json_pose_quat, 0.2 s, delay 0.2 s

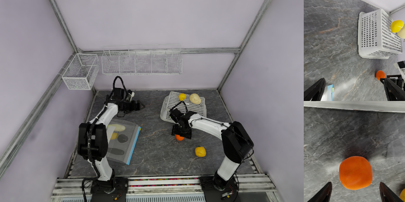R 274 -125 58, 10 -4 -99, -24 -97 1, 77. L 429 156 163, 39 -63 -67, -21 -77 60, 95. Camera -116 78 886, 64 -2 -77, -2 -100 0
{"right": {"position": [0.274, -0.125, 0.058], "rotation": [0.013, 0.991, -0.122, 0.052], "gripper": 0.077}, "left": {"position": [0.429, 0.156, 0.163], "rotation": [0.337, 0.914, -0.031, 0.223], "gripper": 0.095}}

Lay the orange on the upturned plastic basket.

{"right": {"position": [0.287, -0.124, 0.021], "rotation": [0.011, 0.991, -0.121, 0.055], "gripper": 0.078}, "left": {"position": [0.429, 0.156, 0.164], "rotation": [0.337, 0.914, -0.032, 0.223], "gripper": 0.096}}
